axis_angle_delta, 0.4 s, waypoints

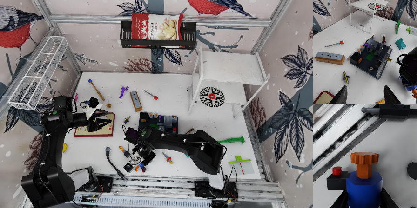R 112 62 48, -21 17 -96, 64 77 -1, 42. L 255 223 240, 38 -81 -45, -87 -48 11, 51. Camera -108 -19 932, 54 2 -84, 4 -100 0

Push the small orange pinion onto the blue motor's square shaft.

right position: -0.4 -0.5 -0.6; rotation: -0.94 -0.14 0.31 1.4; gripper: 0.0
left position: 0.8 2.8 -1.0; rotation: 0.15 0.82 0.55 13.3; gripper: 5.1
